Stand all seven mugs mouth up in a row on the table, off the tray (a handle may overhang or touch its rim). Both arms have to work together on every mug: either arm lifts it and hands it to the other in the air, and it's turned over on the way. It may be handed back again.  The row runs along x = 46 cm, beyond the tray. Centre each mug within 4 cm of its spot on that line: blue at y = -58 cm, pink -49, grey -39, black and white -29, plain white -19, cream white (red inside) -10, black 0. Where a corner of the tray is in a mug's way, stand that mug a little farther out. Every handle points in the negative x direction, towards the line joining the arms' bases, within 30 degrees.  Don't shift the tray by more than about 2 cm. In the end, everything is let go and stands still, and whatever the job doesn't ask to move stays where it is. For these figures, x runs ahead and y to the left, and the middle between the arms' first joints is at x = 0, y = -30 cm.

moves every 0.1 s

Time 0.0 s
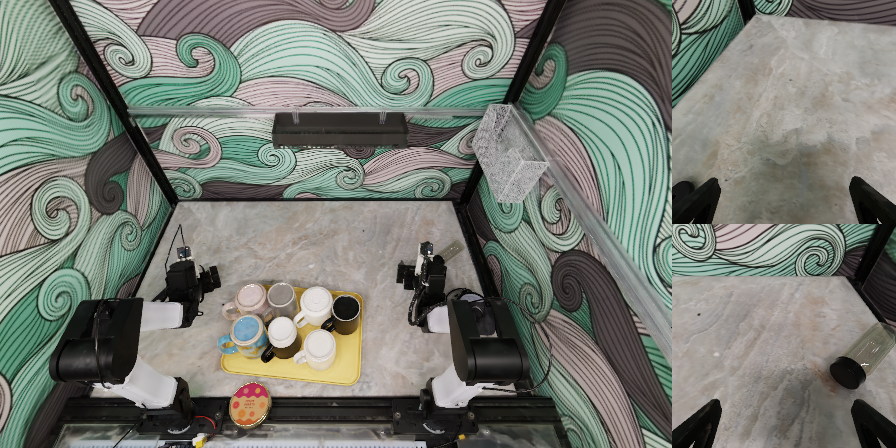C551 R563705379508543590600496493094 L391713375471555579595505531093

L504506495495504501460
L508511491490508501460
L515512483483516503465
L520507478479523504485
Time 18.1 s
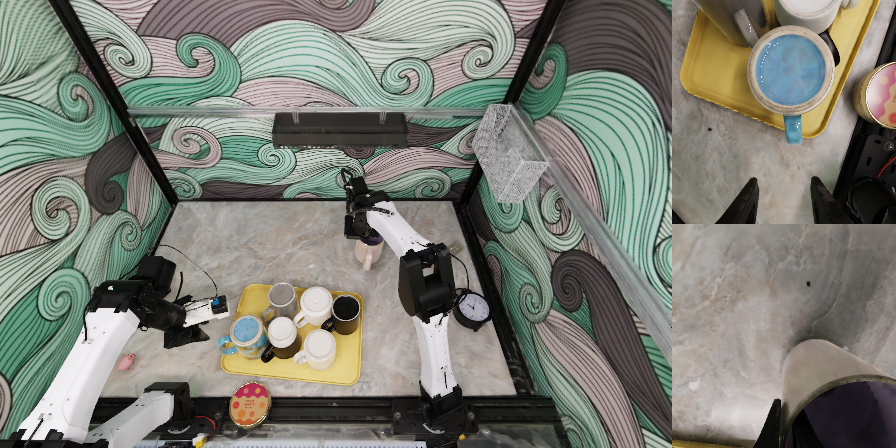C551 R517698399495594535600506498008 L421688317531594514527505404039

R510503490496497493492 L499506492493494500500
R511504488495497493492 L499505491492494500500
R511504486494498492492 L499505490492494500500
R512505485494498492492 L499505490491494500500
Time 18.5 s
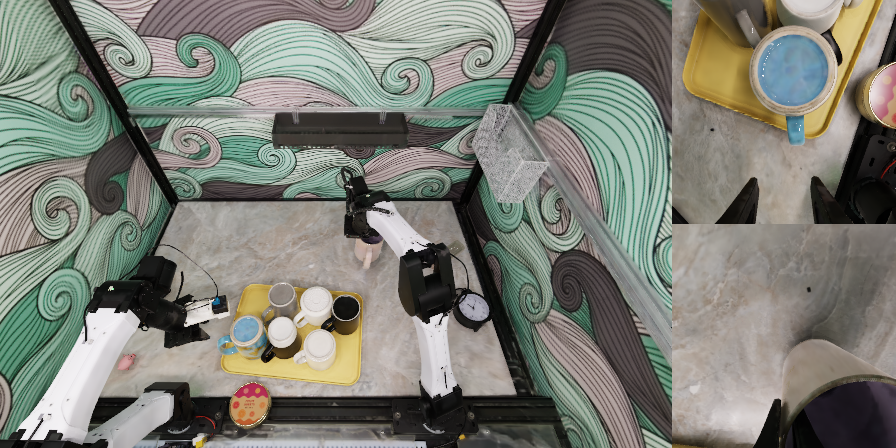C551 R517697400495593536600505499008 L421689318531594514528506404039

R511505485494498493492 L499505490492494500500
R509504486494498494492 L499504491493495500500
R507504488495499496492 L500503494495497500500
R504502491496500498492 L500502497497498500500
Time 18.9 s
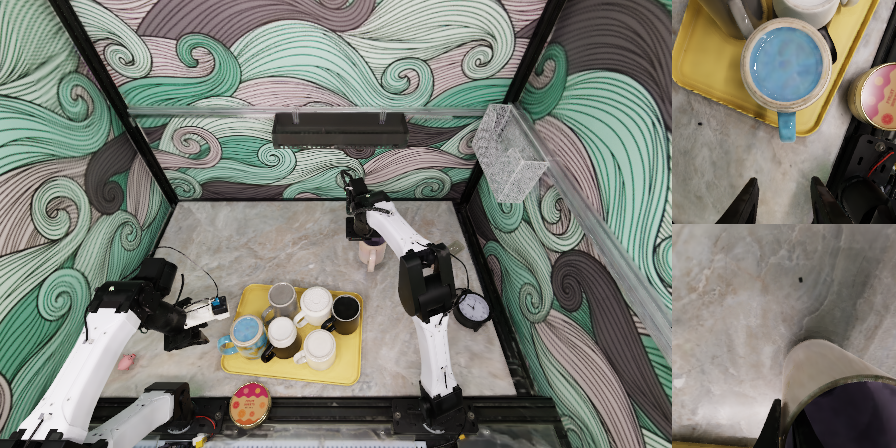C551 R519698398500595533600500501008 L421689315530595511532501405039

R502501494
R501500497
hold
hold
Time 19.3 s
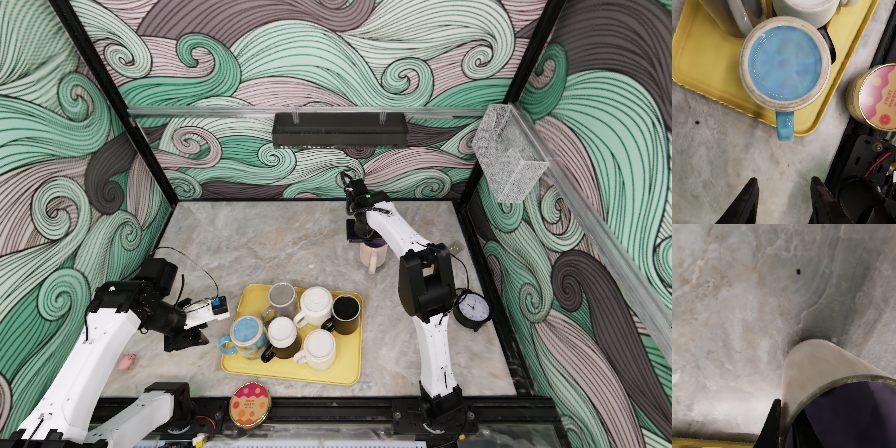C551 R520699396501595531600499501008 L421689315530595510533500406039

R499498500
R499498500
R499498500
R499497501
R499497501
R499497501
R499497501
R499497501
R499497501
R499497501
R499497501
R498498503 L501502505502499500500
R498499506503500501492 L502504510504498500500
R498503506 L506514513505497499500
R498508506 L509523516506495499500
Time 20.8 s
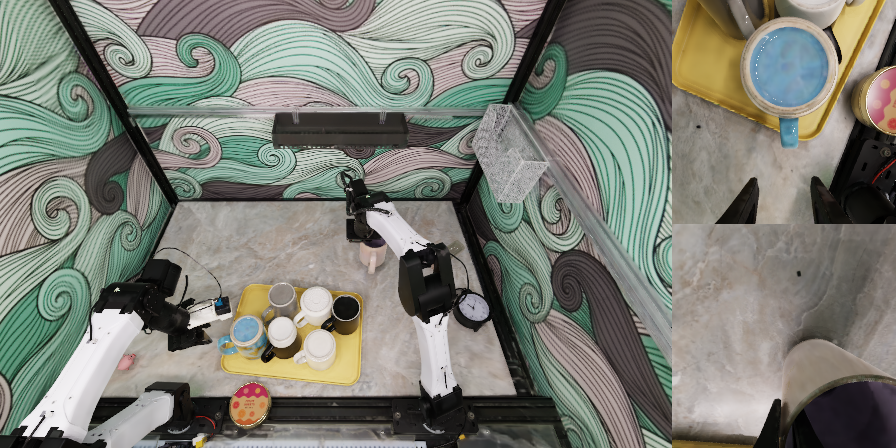C551 R519699397500595532600500501008 L422693316530595511532501405039

R499511503 L511532511503496499500
R500511501500500500492 L512535509502497499500
R500508501 L510528505501498500500
R500507502 L508523503500499500500
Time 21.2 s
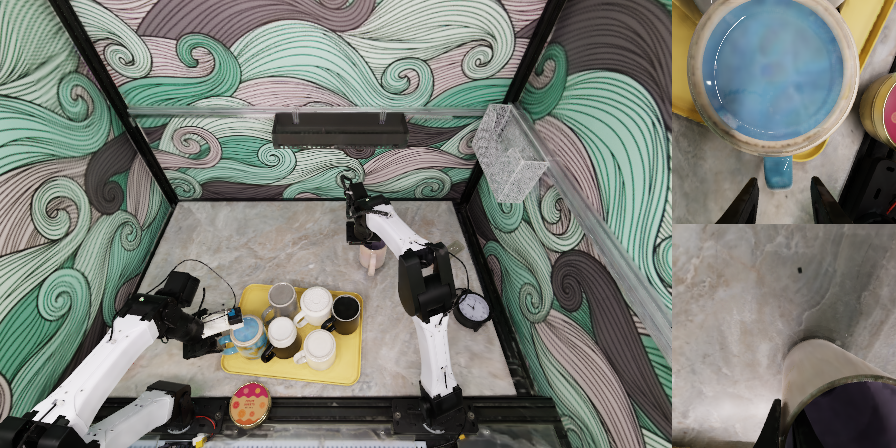C551 R520702397500595531600500501008 L426705315530595508531498405039

R500506501 L505511505
R500505501 L502504506502497500500
R500503501 L501499506502497500500
R500502501 L500499504
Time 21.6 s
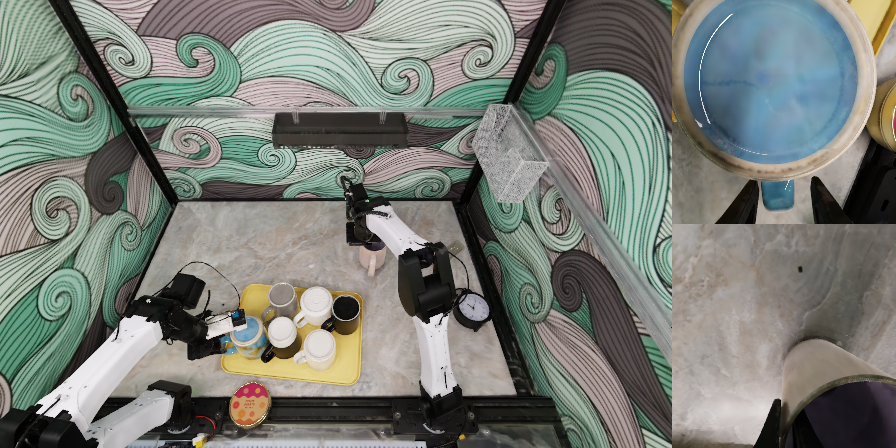C551 R520703397500595531600500501008 L427707316530595509532499405039

R500503501 L500499503
R500503501 L499499503
R500503501 L500499502
R500503501
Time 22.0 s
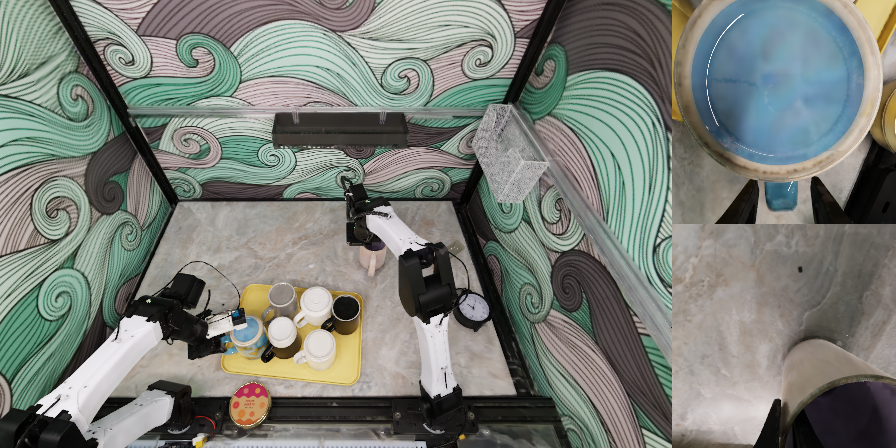C551 R520703397500595532600500501008 L427707316530595509533499406039

R500503501
R500503501
R500502501
R500503501
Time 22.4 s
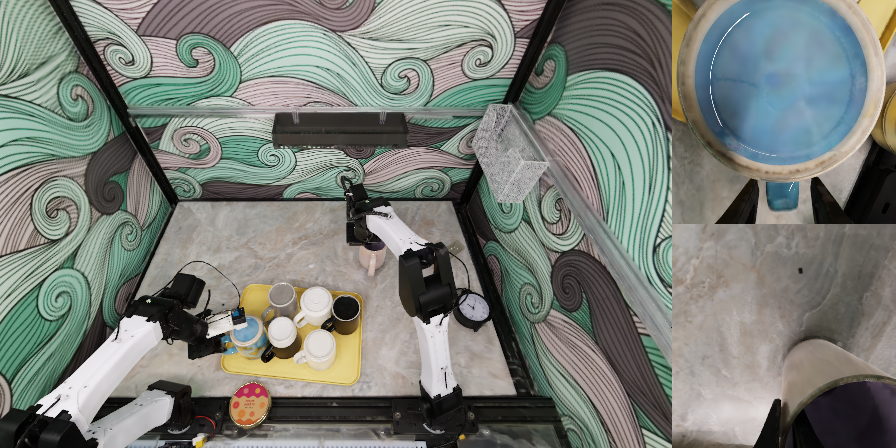C551 R520703397500595532600500501008 L427707317530595510534499406039

R500503501
R500503500
R500503500
R500503500499500500540 L500500500501500500461
R500503500499500500540 L500500500500500500461
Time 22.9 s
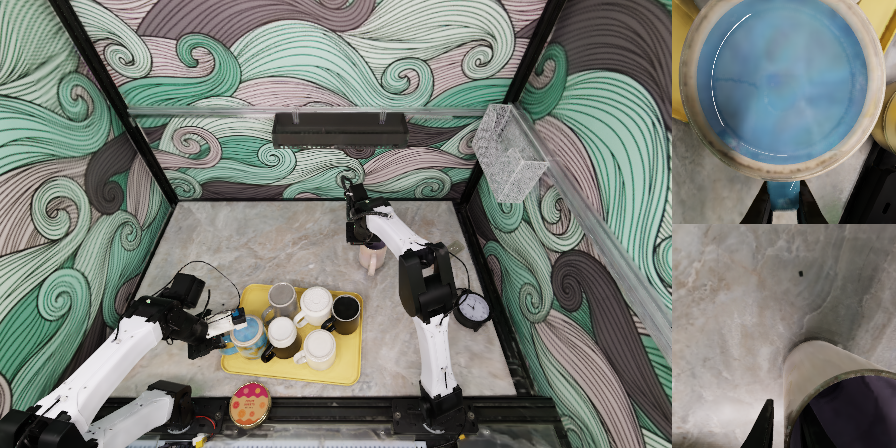C551 R519703398499594534600500501032 L427707317530595510534500406018

R500503499498500500529 L500500500500500500482
R501504496497500499500 L500500500500501499482
R502504495497500499500 L500500500500501499482
R502504496497500499500
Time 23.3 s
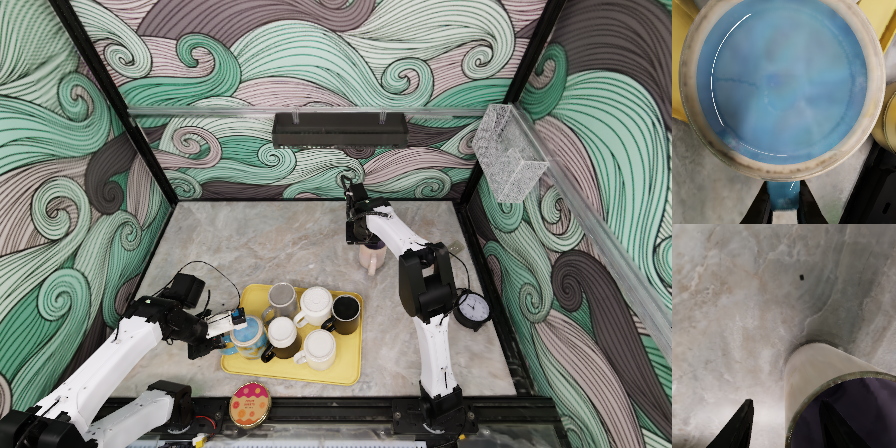C551 R519703398499594534600501501047 L427707317530595510534500406018

R501504496497500499500
R501503497
R500503498
R501502497497500499500
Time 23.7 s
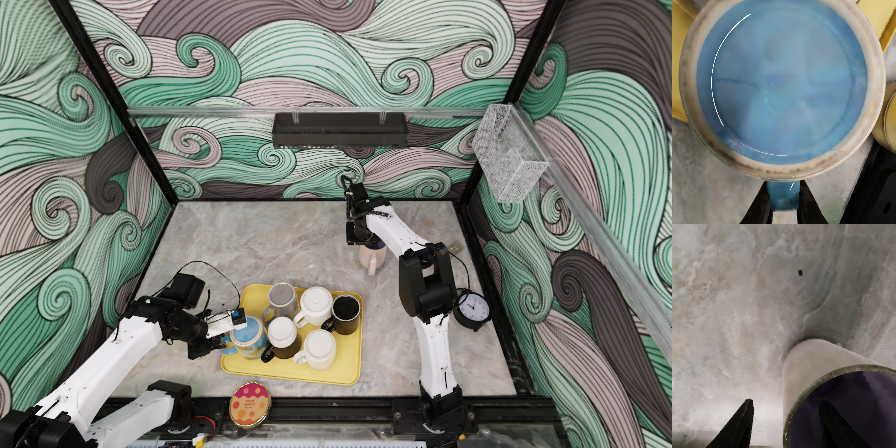C551 R520702397500595532600500501047 L427707317530595510533500406018

R502501494496500499500
R502494495497500499500 L499498494498501500490
R502489495 L498495489496503500490
R501484497 L494485490495503500490
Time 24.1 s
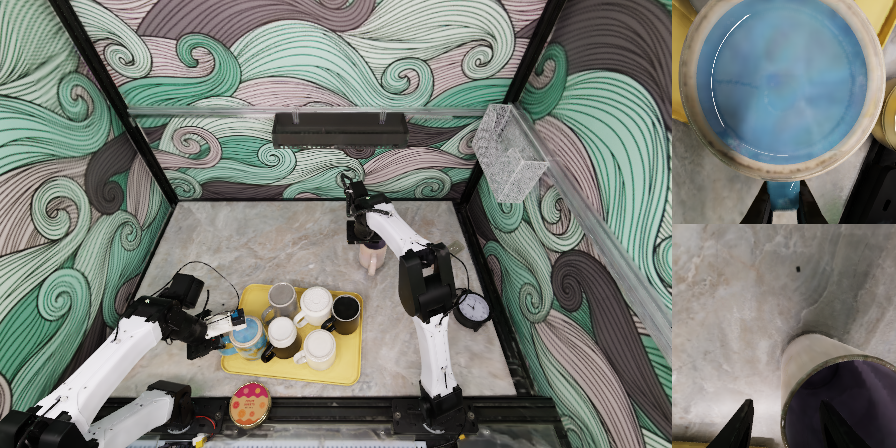C551 R520700396501595531600499501047 L426707316530595509532499405018

R501481498 L491474492496502500490
R499480497498500501500 L489462494496500499490
R498481495497500502500 L489454496498500498490
R489478498499500510500 L489448496495489495490
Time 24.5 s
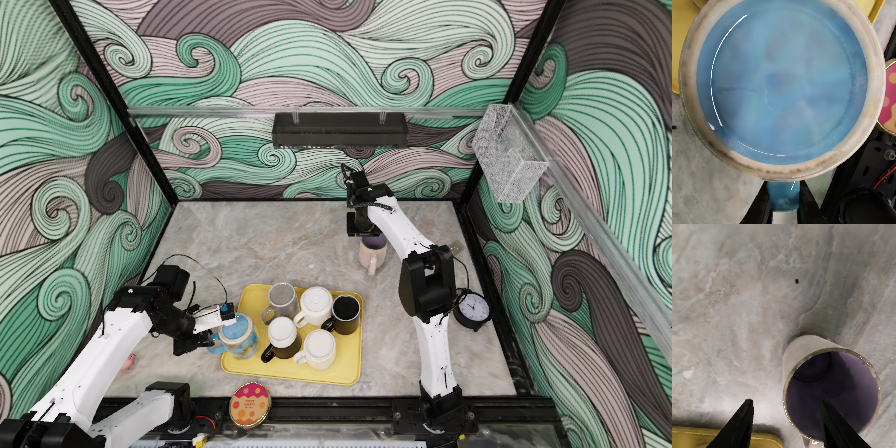C551 R519691397499595533600501501047 L421697315528596506534496406018

R481475500501500518500 L490445492491479491490
R475475497503500527500 L501445499490468483490
R472470495505501534500 L514446506490460475490
R473465491506501538500 L531453517492460467490
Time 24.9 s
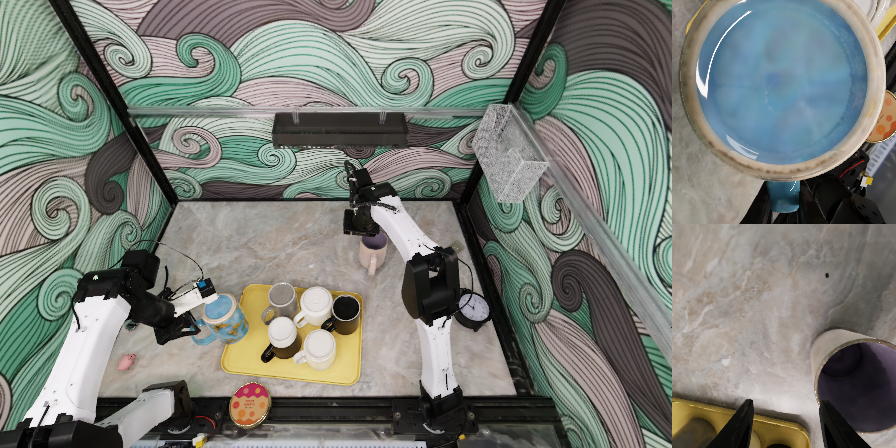C551 R514689395484594531599517501047 L417684316533594509556488418018

R474460491508502540500 L541456526493460462490
R473461490509501540500 L550460534494465459490
R472464488508500540500 L554458542496469457490
R472464488508499540500 L558457545497475456490
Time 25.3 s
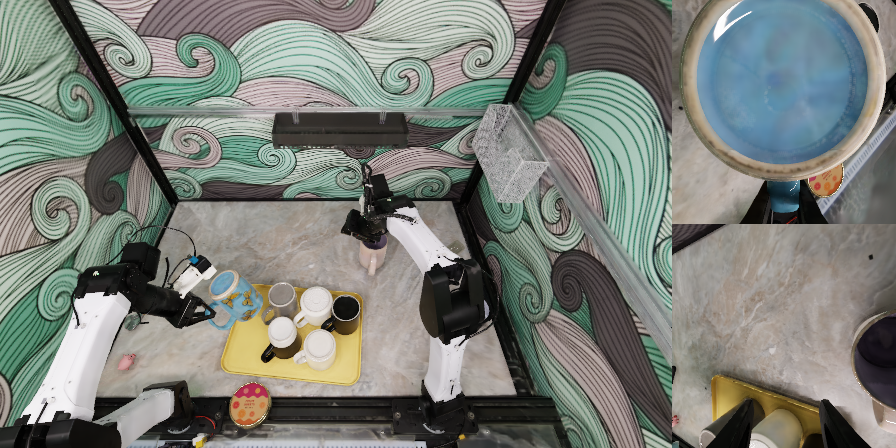C551 R509683389453581535586551496047 L429676325556581519575460448018

R473462489509499541500 L559458544497479455490
R475460488509498540500 L558460539495484456490
R477457487510498540500 L557459536495488457490
R479455487510497539500 L554455533496491459490
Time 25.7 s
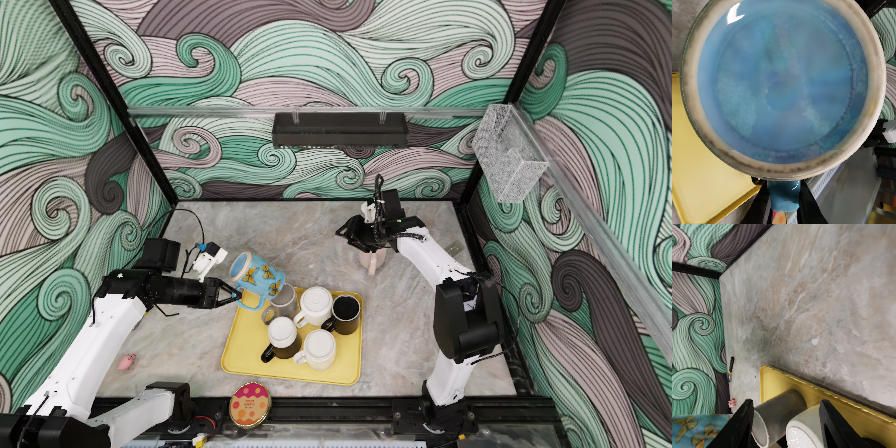C551 R504680383430561537564577494047 L444672334575562524566432469018

R481455485510496538500 L551452531497493460490
R483454484510495536500 L546450529498494462490
R485454482510495535500 L542447528499495464490
R488454479510494533500 L538444526500495465490
